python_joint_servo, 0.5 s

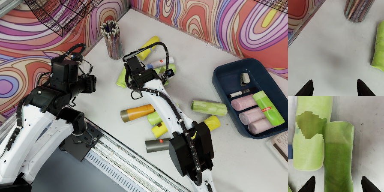R joints 61 147 130 -57 25 90, 334 145 46, 49 1 -87, -47 -84 -28, 66. L joints 14 26 23 -45 -11 -11, 179 378 114, 60 33 -73, 49 -87 1, 60. Camera 42 -5 699, 32 22 -92, 55 -84 -1
right.servo_j([1.063, 2.567, 2.277, -1.001, 0.443, 1.568])
right.gripper.move(0.066)
left.servo_j([0.239, 0.450, 0.401, -0.787, -0.193, -0.196])
left.gripper.move(0.060)

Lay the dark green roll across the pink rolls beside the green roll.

right.servo_j([1.052, 2.593, 2.258, -0.952, 0.424, 1.535])
right.gripper.move(0.067)
left.gripper.move(0.061)
